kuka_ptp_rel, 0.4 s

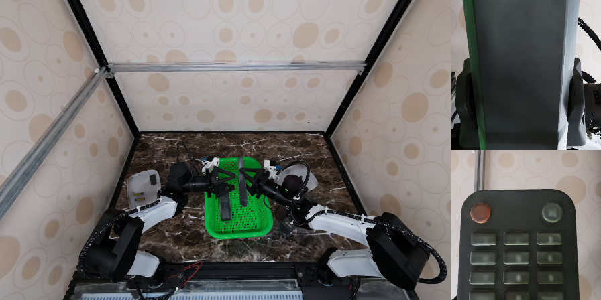R joints 39 76 31 46 -17 90, 286 -10 252, 56 83 0, 0 0 -100, 47. L joints -23 82 34 48 64 -90, 252 34 255, 5 -100 1, -2 1 100, 75. Camera -129 65 881, 65 -1 -76, -1 -100 1

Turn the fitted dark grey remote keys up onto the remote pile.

R: PTP_REL {A1 -0.12, A2 -14.86, A3 -0.42, A4 -24.93, A5 7.57, A6 -1.49}
R: GRIP(2.1)
L: PTP_REL {A1 1.03, A2 -4.32, A3 -1.66, A4 -10.35, A5 -4.86, A6 4.16}
L: GRIP(74.5)
